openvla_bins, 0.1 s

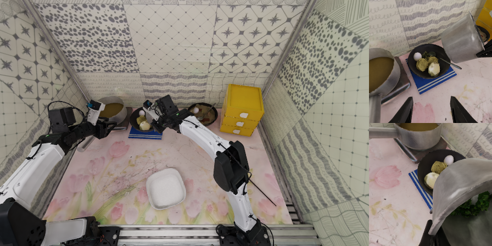R -145 -2 781, -56 7 82, 58 -67 46, 5. L -338 -4 707, 44 -28 85, 86 38 -33, 50. Camera 800, 1 -63 -78

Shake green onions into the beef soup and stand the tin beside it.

125 129 132 127 128 128 0 128 128 128 128 128 128 137
